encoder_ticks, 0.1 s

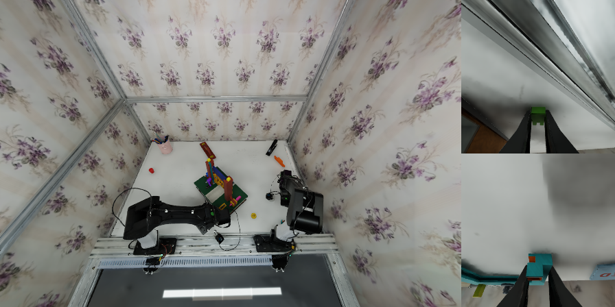R joints -16 90 44 -46 21 -91, 204 -421 16, -10 -32 -94, 97 -26 -2, 21. L joints -76 102 59 -53 -13 61, 105 56 14, 19 17 -97, -68 73 0, 16. Camera -128 -71 883, 65 -1 -76, -2 -100 0
1866,3067,2554,1521,2284,1016,21,1189,3209,2719,1440,1896,2738,16

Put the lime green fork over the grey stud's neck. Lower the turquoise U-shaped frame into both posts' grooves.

1873,3024,2601,1440,2287,1028,0,1188,3172,2762,1357,1898,2731,0
